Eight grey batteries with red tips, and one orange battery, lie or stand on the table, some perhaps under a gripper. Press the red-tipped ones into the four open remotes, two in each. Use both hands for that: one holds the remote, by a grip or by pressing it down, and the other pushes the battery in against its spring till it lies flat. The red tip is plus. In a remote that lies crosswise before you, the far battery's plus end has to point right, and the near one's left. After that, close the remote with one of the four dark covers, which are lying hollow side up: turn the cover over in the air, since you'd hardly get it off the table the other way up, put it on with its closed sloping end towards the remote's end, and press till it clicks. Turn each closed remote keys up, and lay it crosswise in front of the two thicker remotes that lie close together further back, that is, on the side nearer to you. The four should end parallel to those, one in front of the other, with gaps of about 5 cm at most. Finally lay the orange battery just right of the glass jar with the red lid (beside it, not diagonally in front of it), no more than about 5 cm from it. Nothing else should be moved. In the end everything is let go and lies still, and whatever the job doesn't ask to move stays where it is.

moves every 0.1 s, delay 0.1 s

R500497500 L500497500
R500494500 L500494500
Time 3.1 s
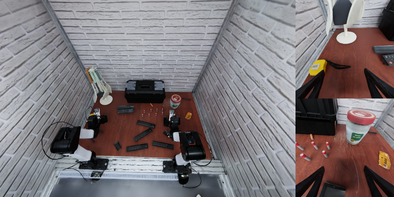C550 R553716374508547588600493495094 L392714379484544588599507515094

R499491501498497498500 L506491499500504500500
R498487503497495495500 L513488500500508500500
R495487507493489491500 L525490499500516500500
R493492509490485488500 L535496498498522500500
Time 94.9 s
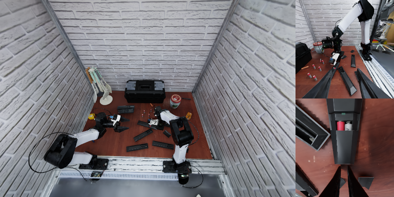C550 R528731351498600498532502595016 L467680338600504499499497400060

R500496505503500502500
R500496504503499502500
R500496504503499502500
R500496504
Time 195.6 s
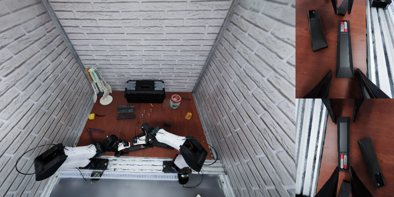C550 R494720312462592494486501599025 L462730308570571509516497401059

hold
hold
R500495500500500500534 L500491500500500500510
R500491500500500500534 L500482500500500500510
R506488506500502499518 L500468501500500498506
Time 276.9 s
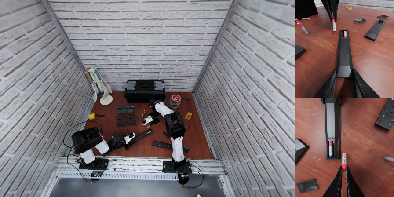C550 R509722355469592477452506587009 L475730327575551541549498413040

R493482480494500528491
R492482485497500524491
R493485490500499519491
R493487494501500515491
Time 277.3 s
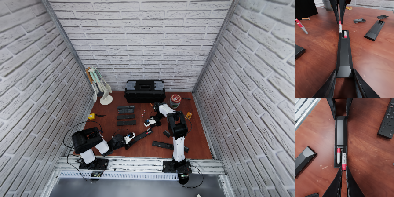C550 R509722349452582468452505588009 L475730327575551541549498413040

R495489496502500513491
R497492497502501511491
R498492498502501509491
R498493499502501507491
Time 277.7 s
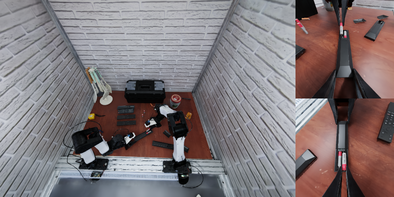C550 R508724347446577467451503587009 L475730327575551541549498413040

R498495500502501507491
R499495499501501506491
R500494499501501505491
R500493499501501505491
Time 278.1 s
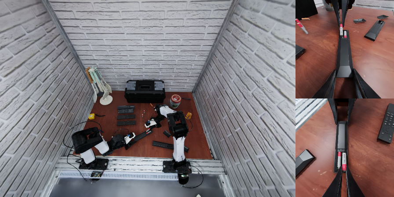C550 R507724347445577468451501587009 L475730327575551541549498413040

R500493499501501505491
R500493498500501505491
R500492498500501505491
R500492499500501504491
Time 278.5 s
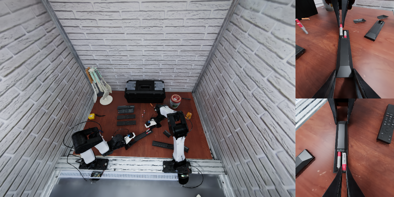C550 R507724347444576468451500587009 L475730327575551541549498413040

R500493499
R499493499
R499494499
R500495499
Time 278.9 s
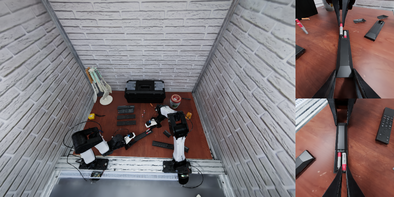C550 R507724347441575469452499588009 L475730327575551541549498413040

R500497499
hold
hold
hold
